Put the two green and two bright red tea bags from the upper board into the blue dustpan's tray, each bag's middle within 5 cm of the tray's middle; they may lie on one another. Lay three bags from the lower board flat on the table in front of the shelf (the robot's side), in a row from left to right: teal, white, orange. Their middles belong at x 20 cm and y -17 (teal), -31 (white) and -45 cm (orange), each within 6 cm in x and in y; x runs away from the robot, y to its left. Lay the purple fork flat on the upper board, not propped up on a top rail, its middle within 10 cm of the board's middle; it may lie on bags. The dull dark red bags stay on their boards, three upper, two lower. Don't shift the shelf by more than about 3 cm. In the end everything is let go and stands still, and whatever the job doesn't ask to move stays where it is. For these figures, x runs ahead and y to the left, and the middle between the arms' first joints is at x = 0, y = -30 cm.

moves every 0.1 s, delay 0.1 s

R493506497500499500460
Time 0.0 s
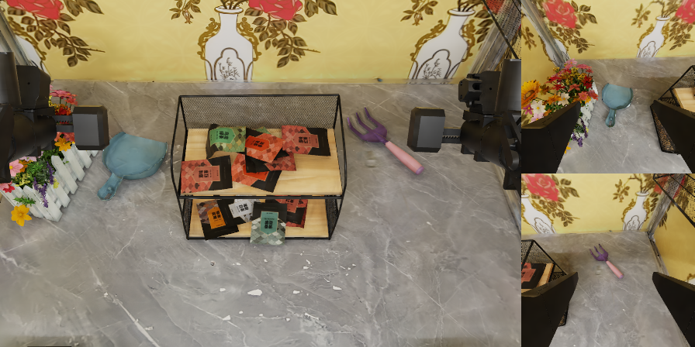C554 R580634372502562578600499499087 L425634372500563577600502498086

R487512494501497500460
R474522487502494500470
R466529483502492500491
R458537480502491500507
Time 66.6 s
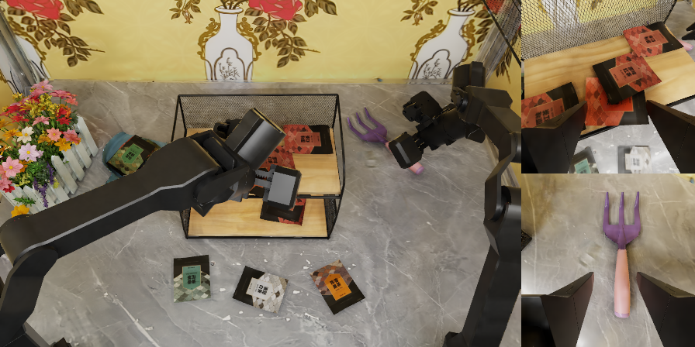C554 R581692408466586538578502563050 L499660363521577560595499468069

L500514499
L500514499
L500508499
L499505499
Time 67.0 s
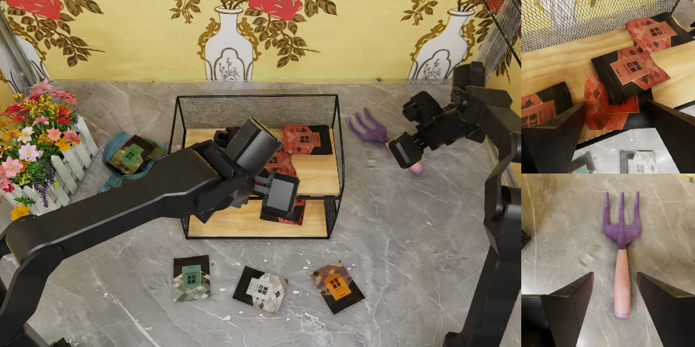C554 R581692408466586538578502563050 L499664363522576561595499468069

L498505499499500501491
L496506499499500501491
L495505499499500501482
L495507499499500501491
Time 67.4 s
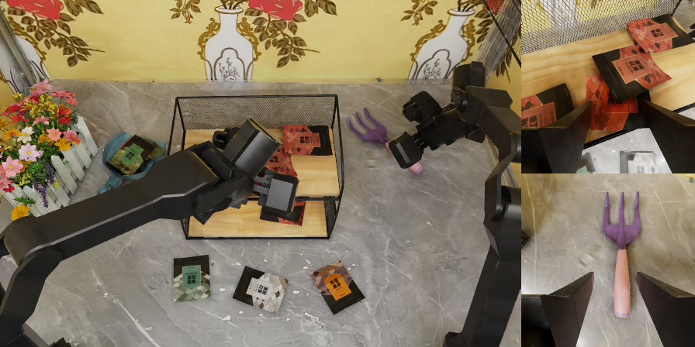C554 R581692408466586538578502563050 L498664363522576562595498468056

L495506500499500501481
L496507499498500501493
L496507499498500502481
L498508498498501501490
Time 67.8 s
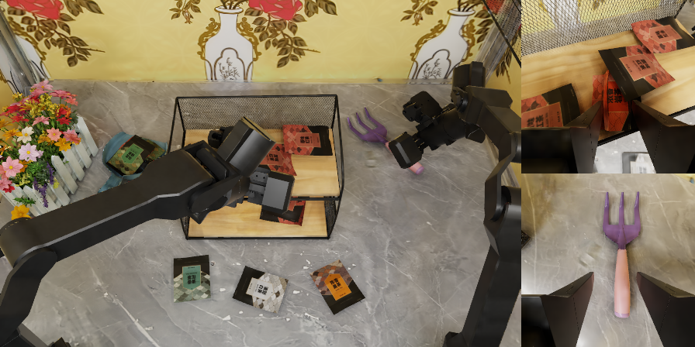C554 R581692408466586538578502563050 L497664364522575562595498469034

L499507498499501501467
L499508497498500502469
L499507498498500502471
L499506498499500501471
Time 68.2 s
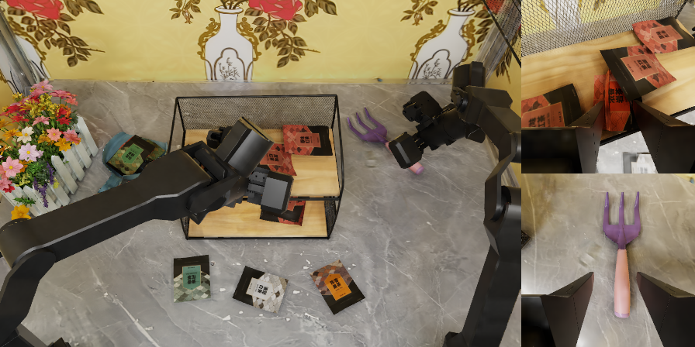C554 R581692408466586538578502563050 L496664364522575562595499469030

L499507498499500501471
L500501500
L501495502
L501486502
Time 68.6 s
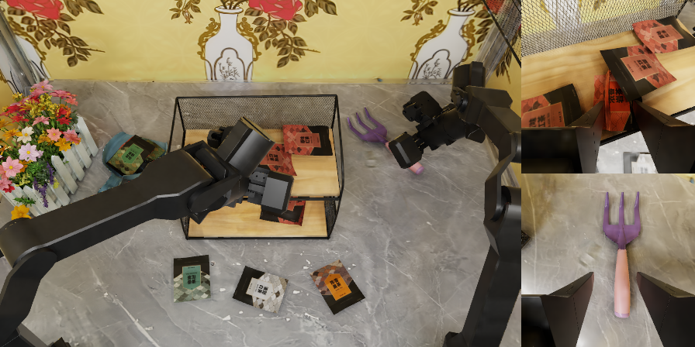C554 R581692408466586538578502563050 L496663364521576561595499469030

L500479501
L501477501
L500481501
L500491500
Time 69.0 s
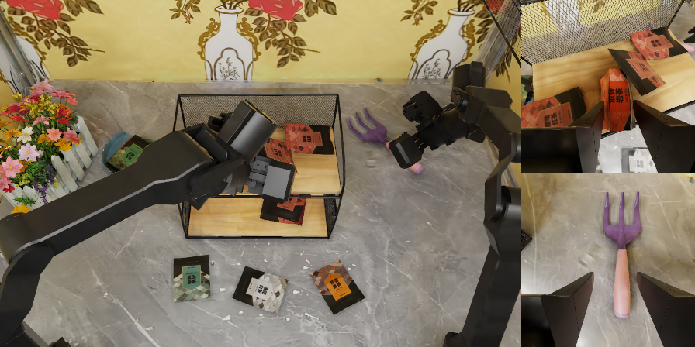C554 R581692408466586538578502563050 L497656364521577560595499469030

L500497500
hold
hold
hold
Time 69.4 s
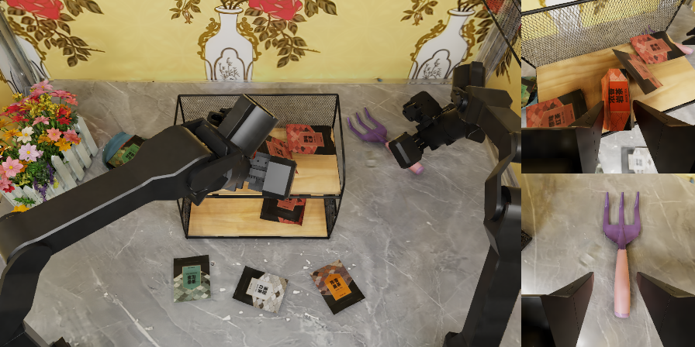C554 R581692408466586538578502563050 L497655364521577560595499469030

L497492499
L494483499499499500490
L489465498499497500490
L484452498499496500490
L472450505499494500490
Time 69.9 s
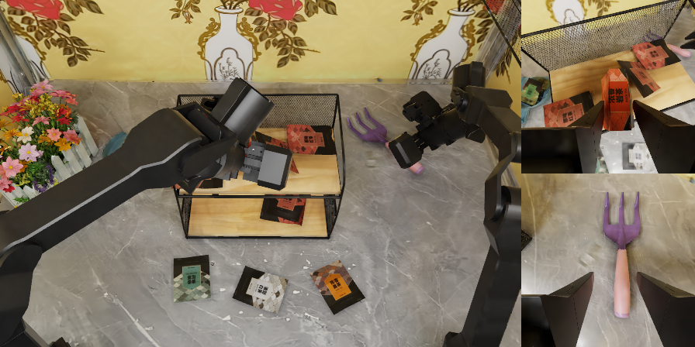C554 R581692408466586538578502563050 L493642364519578560596499471030

L460455513500492500490
L451474525501490500490
L447489533501490500490
L445500538501490500490
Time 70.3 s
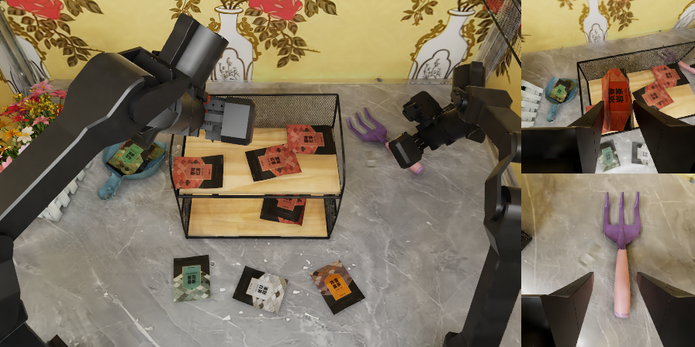C554 R581692408466586538578502563050 L477631371512578562598499482030

L444500538502489500490
L445501537501489500490
L446501537501490500490
L446503538502490500490
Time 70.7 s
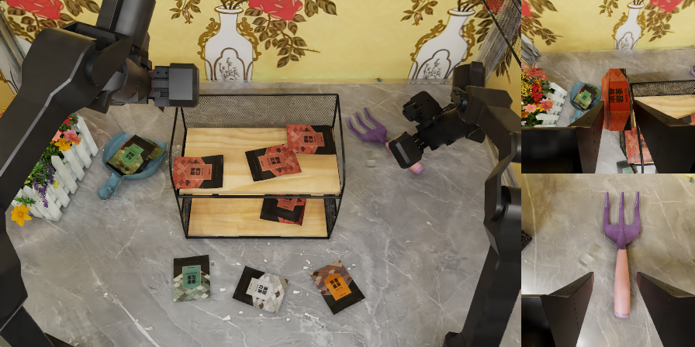C554 R581692408466586538578502563050 L455631386502577564600499498029

L445506538502489500490
L455521534499484499490
L465536531496479498490
L482553523493474497490
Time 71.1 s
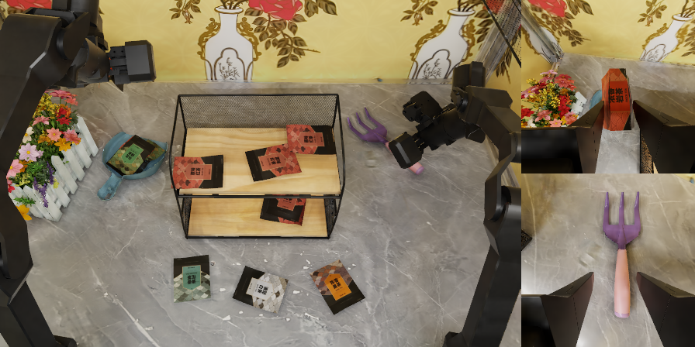C554 R581692408466586538578502563050 L434640402488578562598499520029

L493561516492472496490
L500566509492472496490
L501566506492472496490
L498565500492471494490
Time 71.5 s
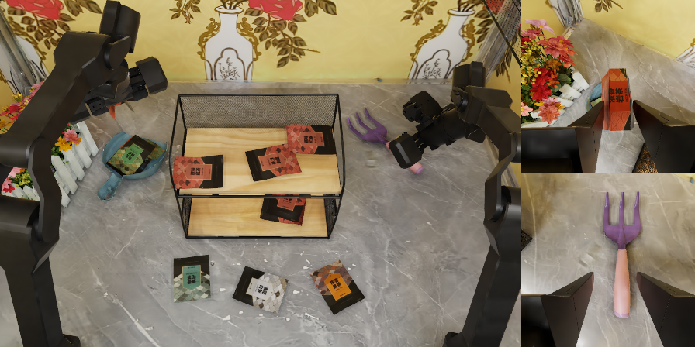C554 R581692408466586538578502563050 L432662407473584547585498552029

L495563496493471493490
L495553495495477494490
L495543495496483496490
L498531497498492498490
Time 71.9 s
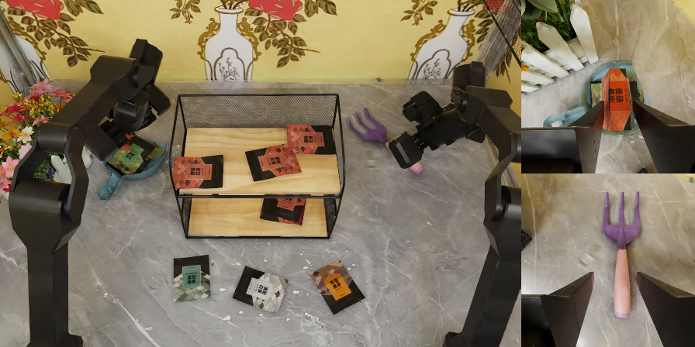C554 R581692408466586538578502563050 L430686406466590527561499579029

L499525500
L500513500500500500540
L499504500500500500540
L500500500500500500540
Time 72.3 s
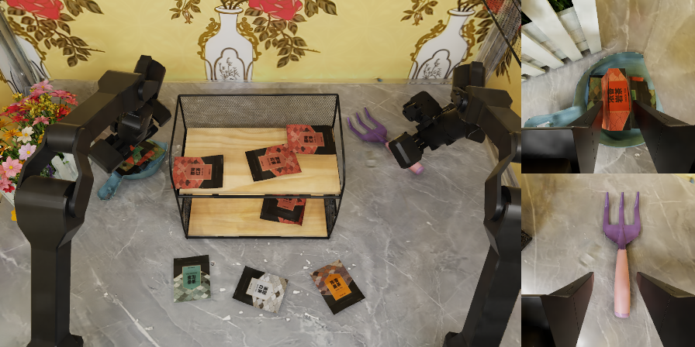C554 R581692408466586538578502563050 L430694405466591525557499582053

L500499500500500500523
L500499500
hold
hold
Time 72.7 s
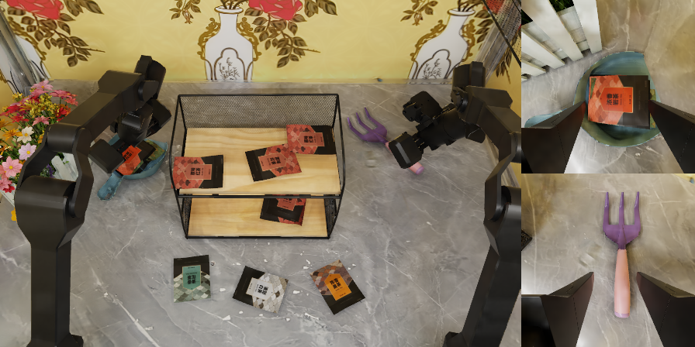C554 R581692408466586538578502563050 L430694405466591524557500582074

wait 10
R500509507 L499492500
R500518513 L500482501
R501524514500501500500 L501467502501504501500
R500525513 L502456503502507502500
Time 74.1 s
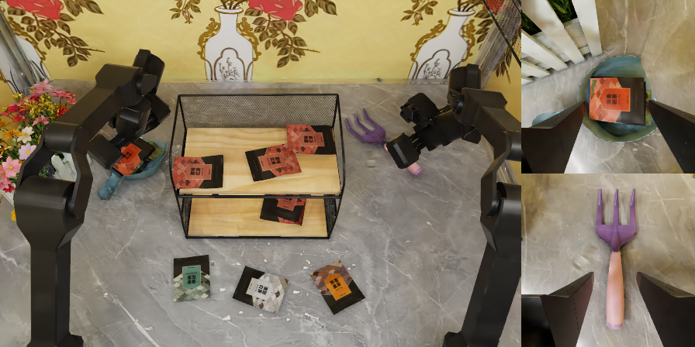C554 R581698411466586538578502563050 L430688405466591525559499581074

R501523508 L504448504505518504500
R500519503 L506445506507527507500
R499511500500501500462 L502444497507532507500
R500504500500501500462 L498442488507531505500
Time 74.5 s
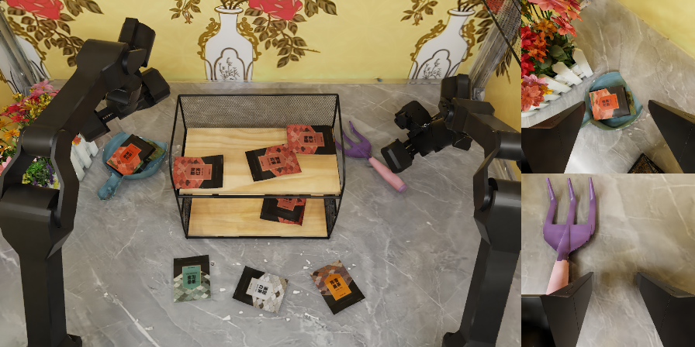C554 R581705413467586539578502562043 L432668407470586540579499562074

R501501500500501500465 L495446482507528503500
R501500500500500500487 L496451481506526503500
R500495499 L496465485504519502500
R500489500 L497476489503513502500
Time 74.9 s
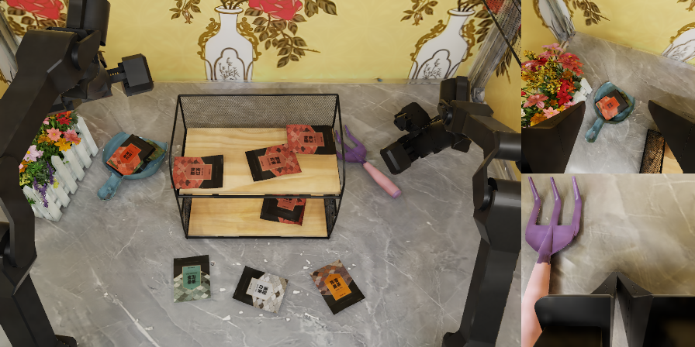C554 R581705413467586539579502562000 L430647400485581557596498528074

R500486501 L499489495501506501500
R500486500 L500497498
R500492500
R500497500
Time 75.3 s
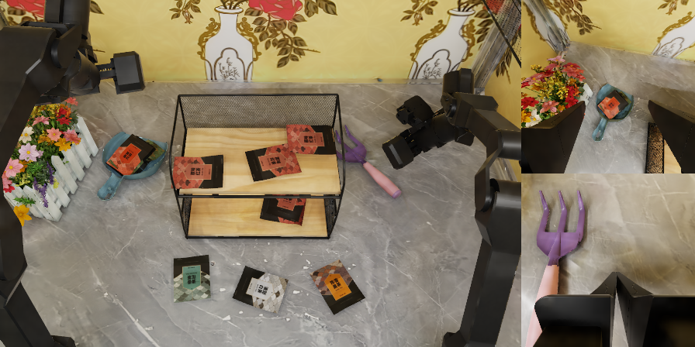C554 R581700413467586539579502562000 L430642398489580559598499520074

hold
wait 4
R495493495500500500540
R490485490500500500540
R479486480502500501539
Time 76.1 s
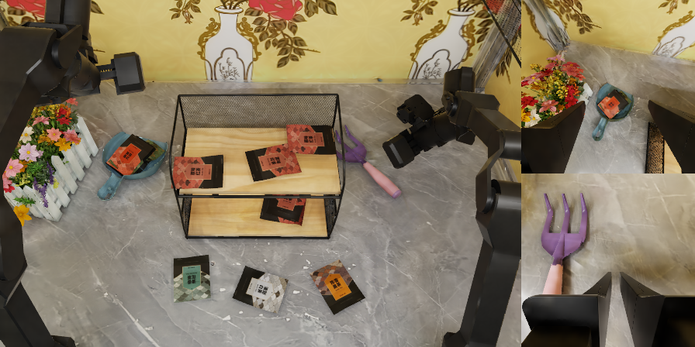C554 R580697412467586539579502562031 L430643398489580559598499520074

R470491470504501503517
R467501468505502504500
R470507471505502504500
R483516483503501502500
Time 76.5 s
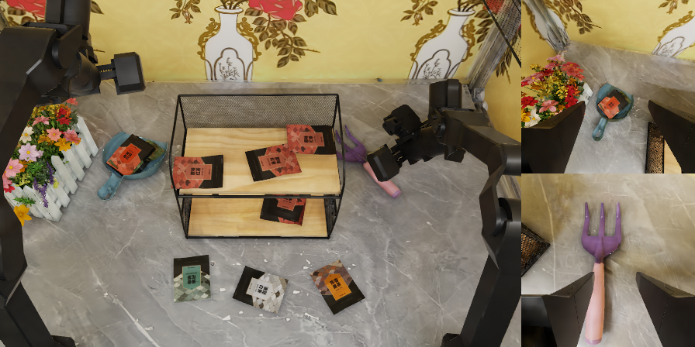C554 R567696400464582545580502560048 L430643398489580559598499520074

R495523494
R500521500
R500519500
R500510500500500500464
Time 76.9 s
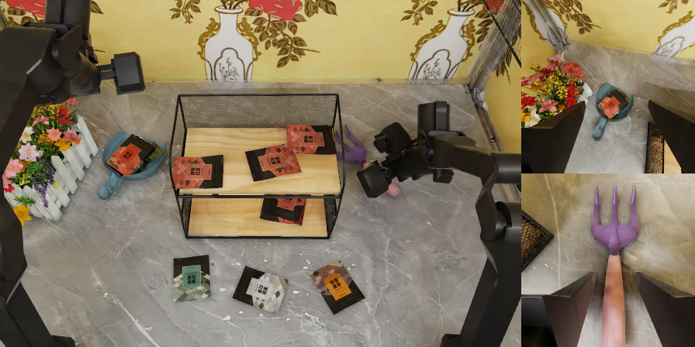C554 R566704398464581546580502560048 L430643398489580559598499520074

R501503500500500500464
R500500500500500500480
hold
hold
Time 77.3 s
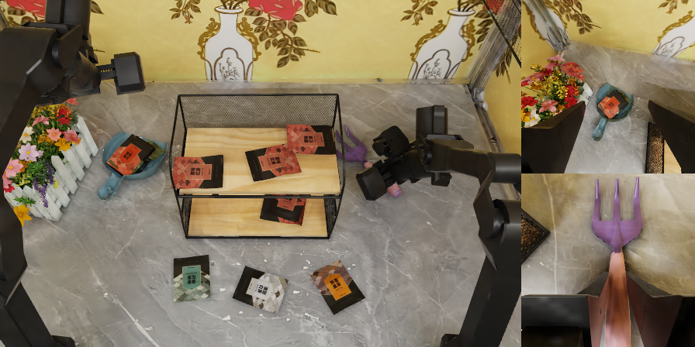C554 R566705398464581546580502560017 L430643398489580559598499520074

hold
R500500500500500500484
hold
R500500500500500500485
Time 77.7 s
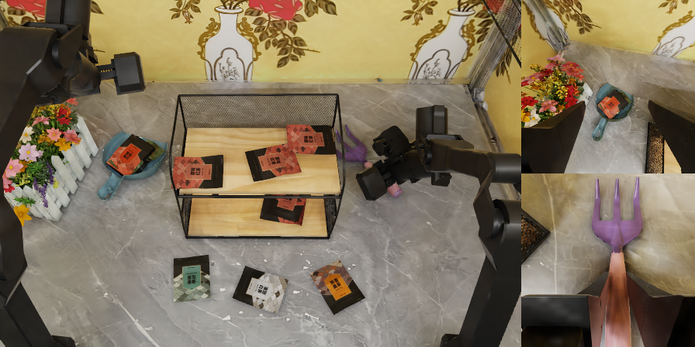C554 R566705398464581546580502560016 L430643398489580559598499520074

R500500500500500500485
R500500500500500500485
R500494500
R500489500
R500486500
R500485500
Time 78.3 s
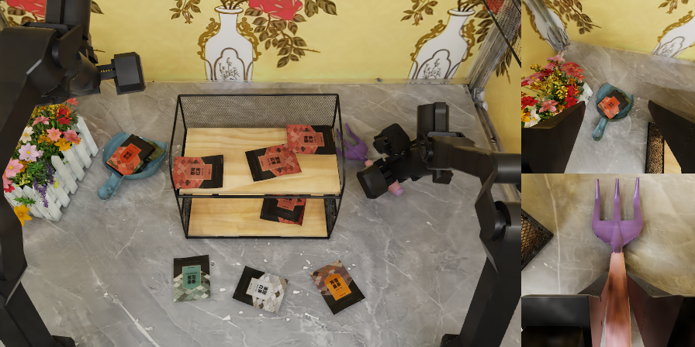C554 R566701398464581546580502560016 L430643398489580559598499520074

R500491501
R500497501
hold
hold
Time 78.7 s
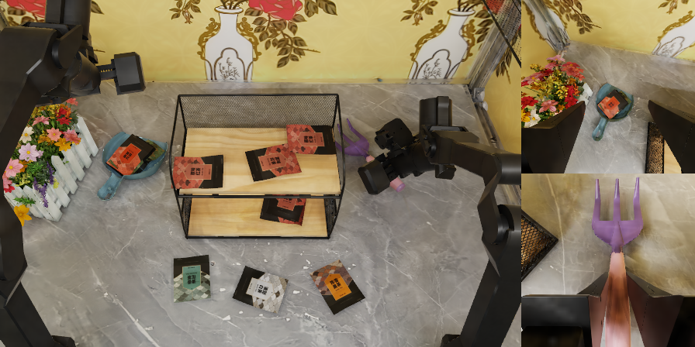C554 R566699398464581546580502560016 L430643398489580559598499520074

hold
R498490499500501500490
R495481498500502500490
R495463497
R496450495
R496439494501500501490
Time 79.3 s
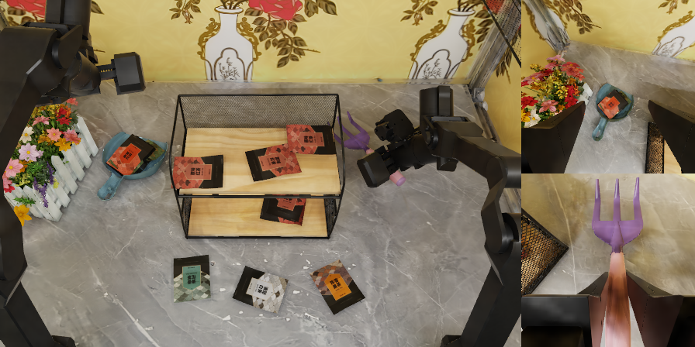C554 R564689398465581546581502559016 L430643398489580559598499520074

R495435493
R495433492501499501490
R495432492502499501490
R492433491
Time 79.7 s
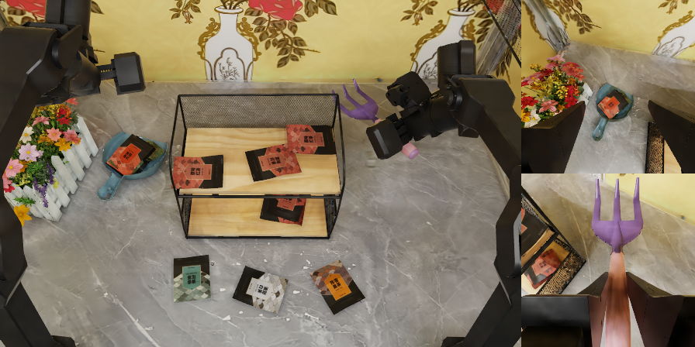C554 R563663396464580547581501559016 L430643398489580559598499520074

R490434490501500501490
R478440485501497502490
R468446481501495502490
R454461477501486500490
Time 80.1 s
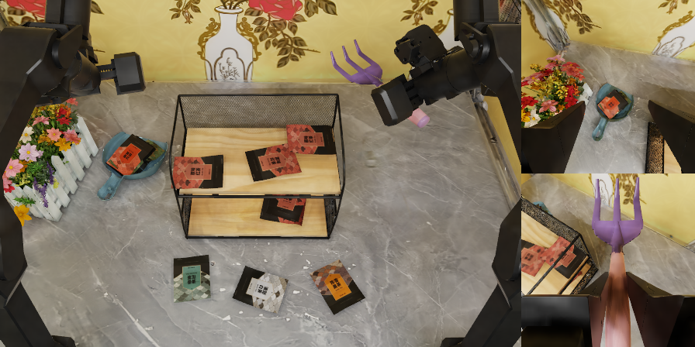C554 R554635391460578548578502562016 L430643398489580559598499520074

R445473474501479500490
R440488472500477500490
R438496472500479500490
R438503474500479500490
